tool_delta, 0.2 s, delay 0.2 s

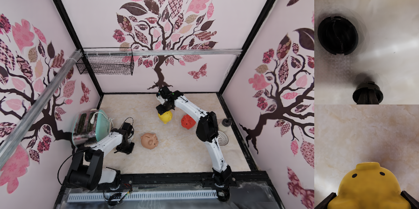R 47 753 584, -21 92 33, 83 -1 56, 80. L -198 858 312, 2 100 0, 97 -2 -23, 1. Camera 883, 0 76 65, 100 0 0

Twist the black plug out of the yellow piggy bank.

R487497524501496498459 L500497509502499500499
